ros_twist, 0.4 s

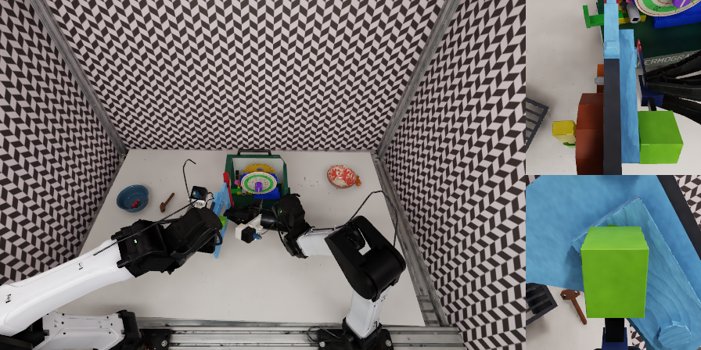R 300 44 193, 16 99 -1, 53 -8 84, 10. L 230 95 251, 70 -13 -70, -17 -99 1, 8. Camera -109 -52 870, 64 0 -77, 0 -100 0

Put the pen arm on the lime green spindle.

right_twist: {linear: {x: -0.021, y: 0.005, z: 0.014}, angular: {x: 0.00, y: 0.00, z: 0.00}}
right_gripper: {position: 0.000}
left_twist: {linear: {x: 0.000, y: 0.000, z: 0.000}, angular: {x: 0.00, y: 0.00, z: 0.00}}
left_gripper: {position: 0.000}
